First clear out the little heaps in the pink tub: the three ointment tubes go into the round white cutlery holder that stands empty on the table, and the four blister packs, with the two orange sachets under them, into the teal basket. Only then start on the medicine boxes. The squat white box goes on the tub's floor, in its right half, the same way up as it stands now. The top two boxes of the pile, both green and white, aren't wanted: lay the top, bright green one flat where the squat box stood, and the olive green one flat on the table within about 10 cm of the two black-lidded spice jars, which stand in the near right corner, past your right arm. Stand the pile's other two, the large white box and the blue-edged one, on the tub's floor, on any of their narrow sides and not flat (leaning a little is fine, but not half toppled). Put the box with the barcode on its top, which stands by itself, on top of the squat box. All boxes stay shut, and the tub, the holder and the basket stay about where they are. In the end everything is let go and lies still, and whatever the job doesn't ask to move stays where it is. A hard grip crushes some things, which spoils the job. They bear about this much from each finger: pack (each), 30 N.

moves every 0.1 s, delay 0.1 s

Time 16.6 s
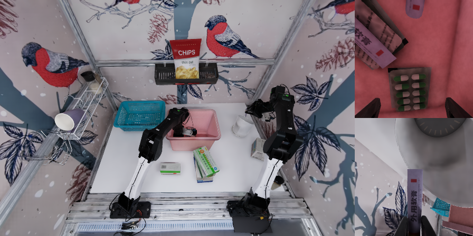C549 R611671409459576550447524419014 L503713380508599490498490400076

R509498507498508505500
R508498506498507505500
R508498507499506504500
R507498506500505504500
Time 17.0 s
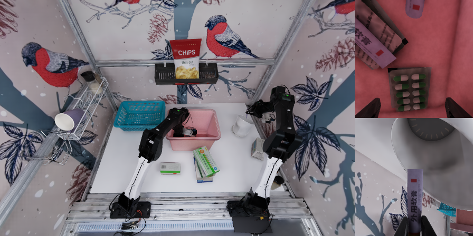C549 R613673410460578549439518422014 L503713380508599490498491400076

R505498505501504503500
R505496505502502502500
R504495506503501502500
R503495506503500502500
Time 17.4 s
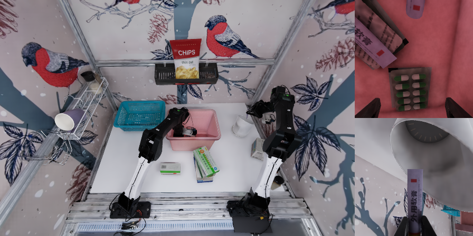C549 R614673409461579548436514425014 L503713381508599491498491400076

R503495506504500501500
R503494506504500501500
R503494506504499501500
R502494506504499501500
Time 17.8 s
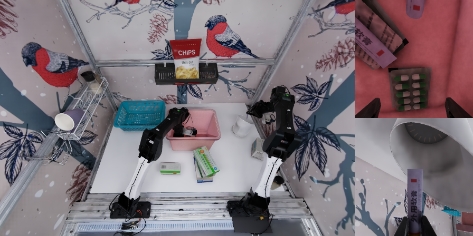C549 R615674410461579548435514425014 L503713381508599491498491400076

R501495505504499501500
R498497502
R498498502
R498499501
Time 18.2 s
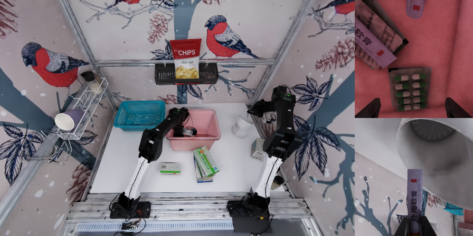C549 R616672411461577550435515426014 L503713381508599491498491400076

hold
hold
hold
hold
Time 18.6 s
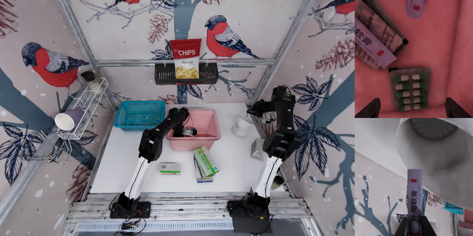C549 R615673411460577550435515425014 L503713381508599491498491400076

R500498499
R500498499
R500497499
R500497499
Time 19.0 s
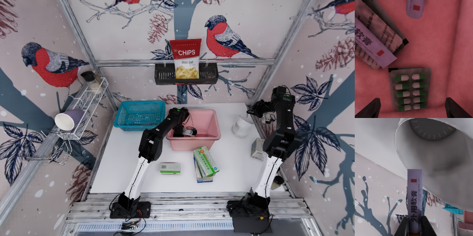C549 R615673411460577550435515425014 L503713381508599491498491400076

R500496499
R500496499 L499504505502500499500
R500496499 L498509509504500498500
R500496500 L498514508505500499500
R500497499 L497515506506500499500
R500497500 L498507507507500499500
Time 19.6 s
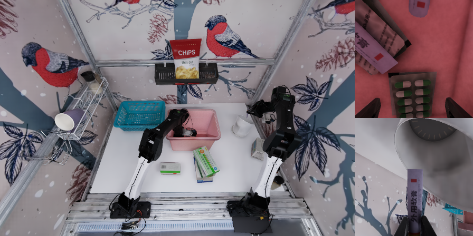C549 R615673411460577550435515425014 L503718381508599491498491400076

R500497500 L500499507508500498500
R500497500 L500500500500500500500
R500497500 L500500500500500500500
R500497500
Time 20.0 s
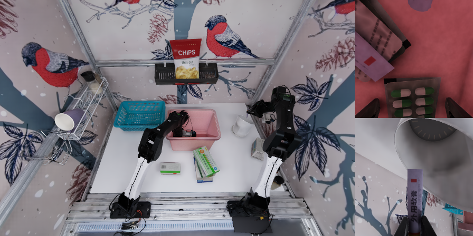C549 R615673411460577550435515425014 L503720381509599492498493400076

R500497500
R500497500 L495496493496500502500
R500497500 L492489489494500503500
R500497500 L492483493495500502500
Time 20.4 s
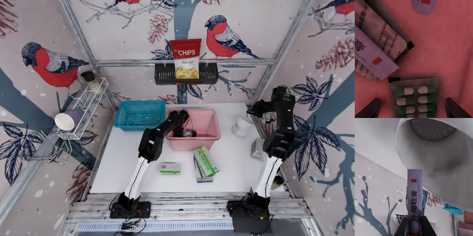C549 R615673411460577550435515425014 L503719381509599492498492400076

R500498500 L494480496497500501500
L495487497
L494496496497500501500
L494501495496501501500
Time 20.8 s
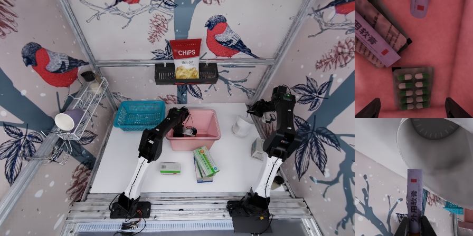C549 R615672411460576551435516425014 L503713381508599492498492400076

L495502496497501500500
L496502498
L497502498
L498502497
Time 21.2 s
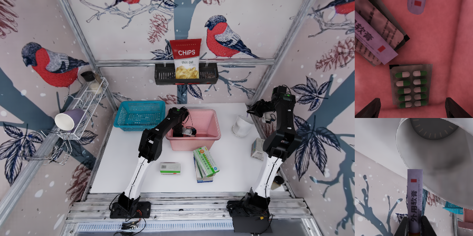C549 R615672411460577550435516425014 L502713381508599490498491400076

L499502497
L500502497
L500502497
L500501498
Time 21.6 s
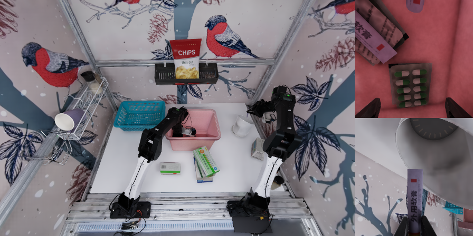C549 R615672411460577550435515425014 L502713381508599490497490401076

hold
hold
hold
L502503504504499500500
L503507507507499499500
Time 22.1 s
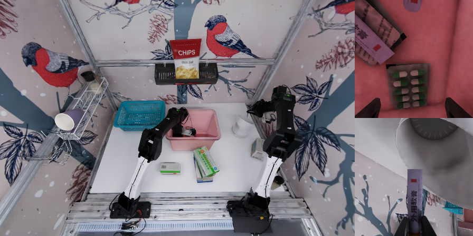C549 R615672411460577550435515425014 L502714380508599488497489401076

L504506510508499499500
L506497513511499498500
L506492514512499498500
L505493512512499499500
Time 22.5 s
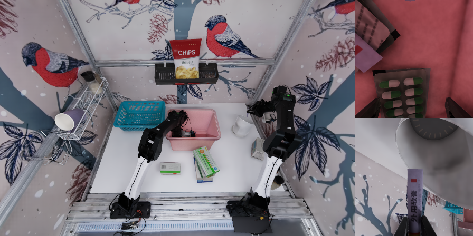C549 R615672411460577550435515425014 L501719379507599487497487401076

L503494510510498500500
L502496508509498500500
L502496507508498501500
L502496507507498501500
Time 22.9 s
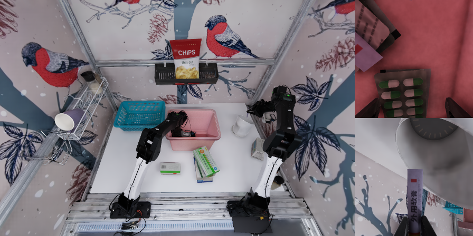C549 R615672411460577550435515425014 L501720379508599491497491400076

L502495507506498501500
L501495507506498501500
L502495507506498501500
L502495507506498501500
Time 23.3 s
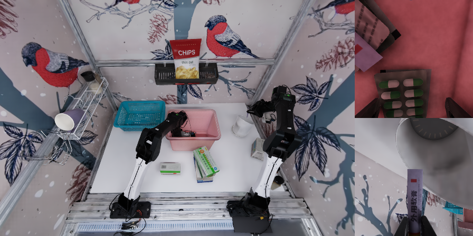C549 R615672411460577550435516425014 L501720379508599492498492400076

L502495506505499501500
L501495505504499500500
L501495504
L501495502
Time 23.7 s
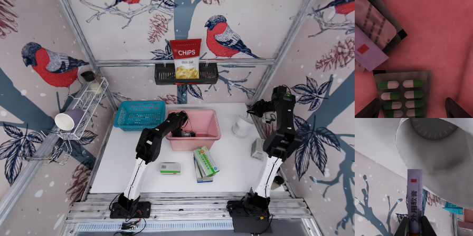C549 R615672411460577550435516425014 L501720380507600496499496400076

L501495501
L501495500
L501495499
L501495499
L501496499
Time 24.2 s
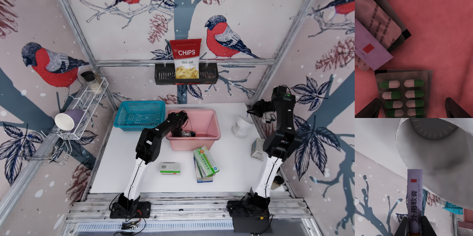C549 R615672411460577550435516425014 L501720381507600497499497400076

L501498499
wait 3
L503500502501502498500
L504499505502503496500
L504500506502502496505
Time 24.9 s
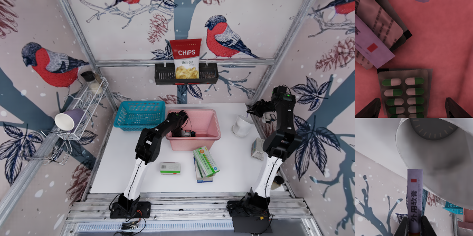C549 R615672411460577550435516425014 L501719381508600498499498400076

L503501506502502497505
L502502505
L501503504
L501504503
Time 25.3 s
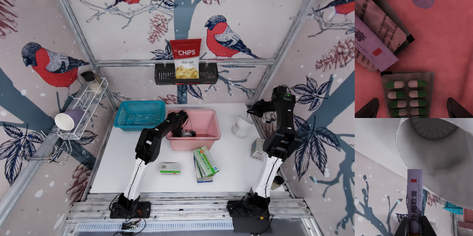C549 R615672411460577550435516425014 L502719382509600499498499400080

L500505503
L500507502
L500507501
L500508500
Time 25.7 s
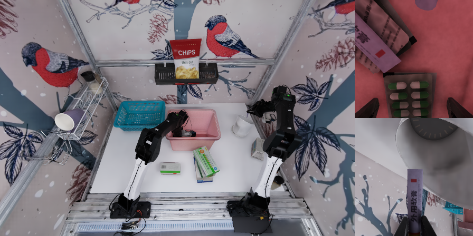C549 R615672411460577550435516425014 L502719382510600500498500400080

L499507501
L499507501
L499506501
L500505501
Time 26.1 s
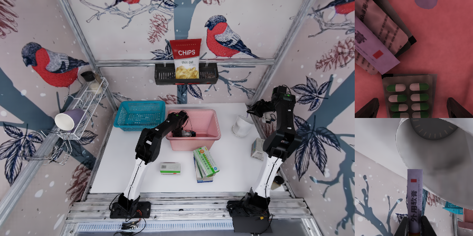C549 R615672411460577550435516425014 L502720382510600500498500400080

L500505501
L500505500
L500505500
L500504500
L500503500
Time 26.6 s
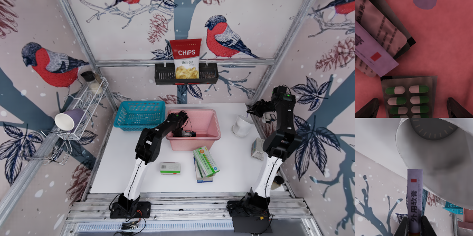C549 R615672411460577550435516425014 L503720382510599500497500400080

L499502500
L499502500
L499502500
L499502500
L499502500
L499502500
L499502500
L499502500
L499502500
L499502500
L499502500
L499502500
L499502499
L500502499
L500502499
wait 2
R501509499498499499500 L500503500
R502517499497497498500 L500503501
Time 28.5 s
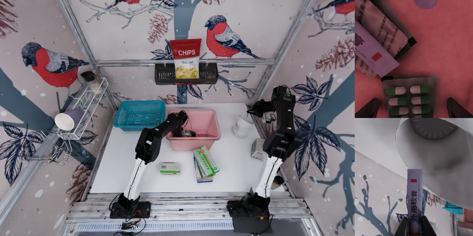C549 R615672411460577550435516425014 L503721382511599500497500400080

R503525499495497497500 L500503501
R503533499493496497500 L500502502
R504541499491496497500 L500502502500500500495
R504548499490495498500 L500502502500500500495
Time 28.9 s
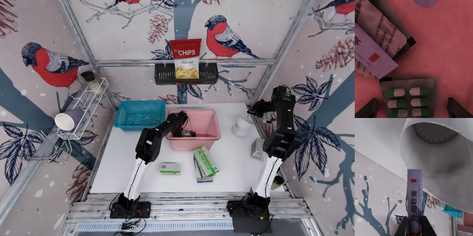C549 R616674411462578549437517424014 L502721382511599499497499400079

R505549498490495498500 L500502501500500500494
R504546498490496498500 L500502501500500500494
R504541497491496499500 L500502500500500500494
R503539497491496499500 L500502500499500500494
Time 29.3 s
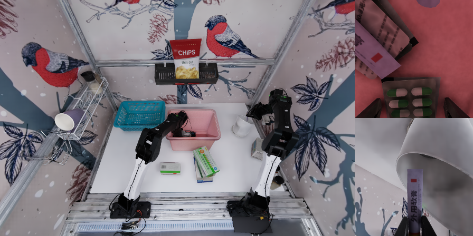C549 R618683411463582544440515422014 L502721383511599500497500400071

R503535498492497500500 L500501499499500501494
R502530499494497500500 L499499498499500501494
R501523498495498500500 L499492496498500501494
R500519498496498500500 L499485495498499501494
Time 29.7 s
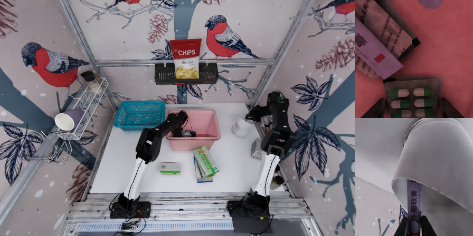C549 R619688411463584540441512420014 L503721383511599499497500400062

R500518498496499500500 L500476496499499501494
R500518498496499501500 L502468498501498501495
R500518498496499501516 L506458504504498500495
R500518498496499501516 L508452508507498500507
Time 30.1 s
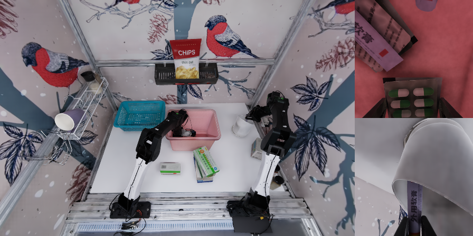C549 R619689411463584539442512420017 L503717383510599498497499400060

R500517498496499501510 L507453509509498501500
R500515498496499501500 L507456508509498500500
R500510498 L508457506510498500500
R499503498 L509452509511497498500
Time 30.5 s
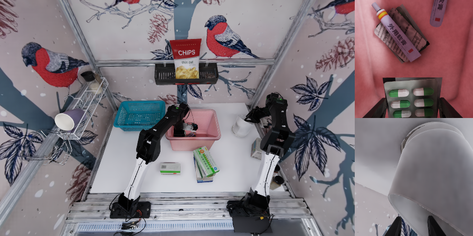C549 R619693411462585537442509419029 L505704387513599507498507400060

R499497499 L507463507509497499500
R499496499 L505461505510497498500
R500496499 L503461502509497498500
R501495500 L503453503511497496500
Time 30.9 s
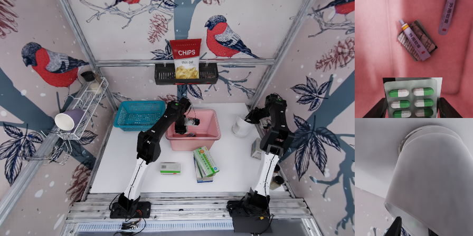C549 R619694411462585535443508418029 L507694390515598515500515401060

R499489501502501501500 L503440504515495494500
R497483501504502502500 L501434502516494493500
R495479501505503502500 L499428500517493493500
R494473501506503503500 L494423497518491493500
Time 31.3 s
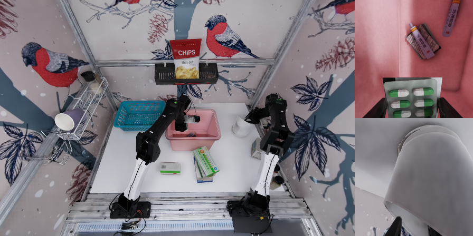C549 R618694410461585535442507419029 L508686392517596522503521402060

R494464502508504503500 L490422495518489493500
R494459503509504503500 L486426492516488494500
R494455503510504503500 L477433490514486495500
R493454503510504504500 L469441489511483497500
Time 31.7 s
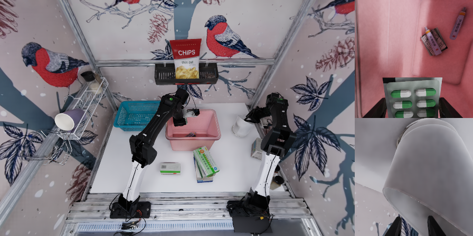C549 R618690410461584538440508420029 L505670391520592534512532406060

R494453503510504504500 L461449492509481498500
R495451503511504503500 L456456495507480498500
R489449501512501498500 L451464501506478498500
R483448498512498493500 L450468503506477497500
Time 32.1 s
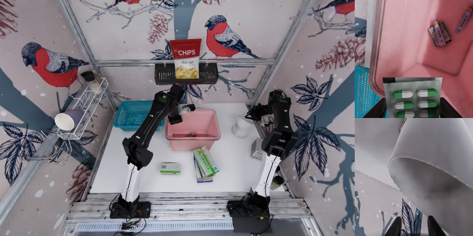C549 R617682411461581543438511423029 L496661390514591539526535410060

R474451496512495489500 L451471502506476497500
R465458497511492486500 L453475501505476496500
R460467496510491486500 L454480502504475496500
R461472496509491486500 L455486503503474495500
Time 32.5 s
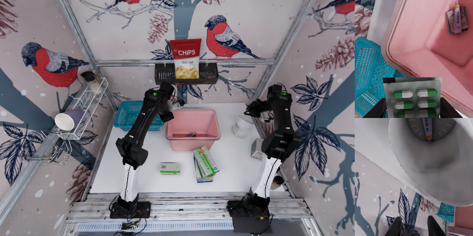C549 R608671409465581547444522420029 L482660392506591540545533417060

R464475495508493486500 L457492504502473495500
R465474495509493486500 L460495504501473494500
R464475495509493487500 L465496505501472493500
R464474494509493487500 L469501506500472492500
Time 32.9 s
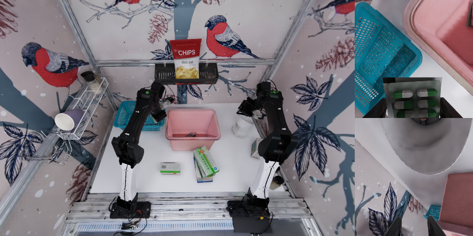C549 R594667406470584546455530416029 L469663394500593536566527430060

R465475495509494487500 L474507506499473491500
R465477495509494487500 L478515508497473490500
R465478494508494488500 L482519510496474489500
R464479494508494488500 L484519513497474488500
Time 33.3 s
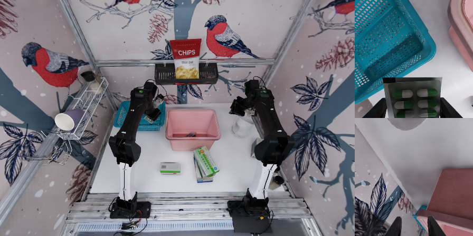C549 R581663404475585546468537413029 L460667396498595532583519448060

R465480494508495488500 L486516514498474487500
R465480494508495488500 L487511516499474486500
R465479494508495488500 L488509523502475485500
R465478494508495488500 L488508528504476484500
